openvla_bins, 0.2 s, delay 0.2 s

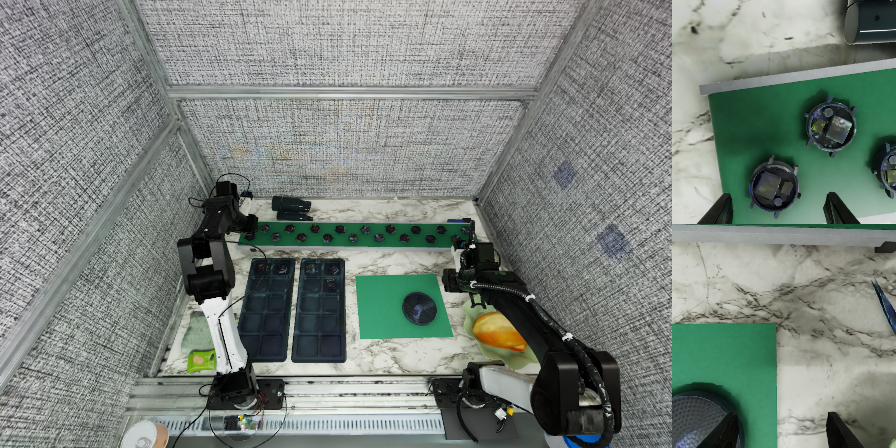R 366 174 873, 0 16 99, 100 -1 0, 52. L -323 17 1031, 6 27 96, 99 12 -9, 52. Camera 885, 1 -64 -77

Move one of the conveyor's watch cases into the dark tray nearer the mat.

128 128 128 128 129 128 143 128 128 128 128 128 128 143
